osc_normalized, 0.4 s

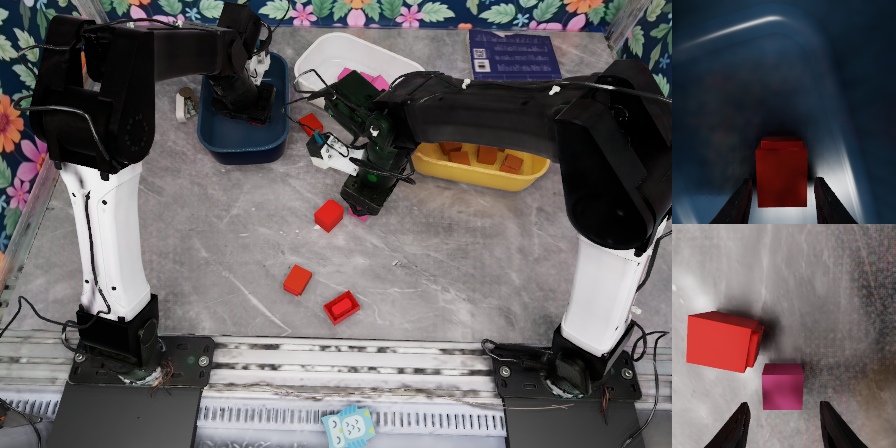R 267 -17 49, 8 15 -99, 88 -47 0, 51. L 466 195 22, 33 -7 -94, -23 -97 0, 46. Camera -133 20 693, 48 2 -88, 3 -100 0

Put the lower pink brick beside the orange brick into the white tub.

[0.003, 0.012, -0.075, 0.000, 0.000, 0.000, -0.08, 0.000, 0.000, 0.000, 0.000, 0.000, 0.000, 0.01]
